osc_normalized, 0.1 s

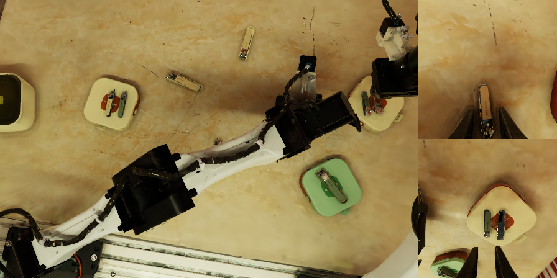R 423 -309 102, -2 1 -100, 22 -98 -1, 19. L 413 -172 17, 64 -18 -75, -3 -98 21, 28. Camera 150 0 767, 18 3 -98, 16 -99 0

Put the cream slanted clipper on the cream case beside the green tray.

[0.000, 0.000, 0.000, 0.000, -0.004, 0.000, 0.60, -0.002, 0.002, -0.002, 0.000, 0.000, 0.000, 0.35]
